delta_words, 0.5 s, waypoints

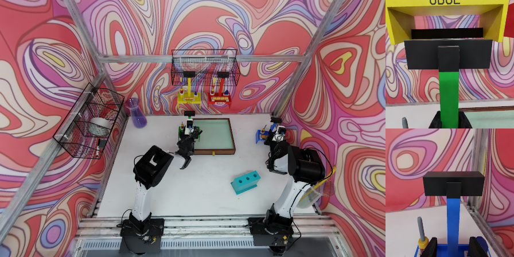R 481 750 598, 22 0 98, 98 0 -22, 33. L -27 689 615, -1 -13 99, 100 4 1, 14. Camera 885, -1 77 64, 100 1 0

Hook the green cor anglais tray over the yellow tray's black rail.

R open 1 L away 6 tipaway 1 cw 1 tipright 1 close 14
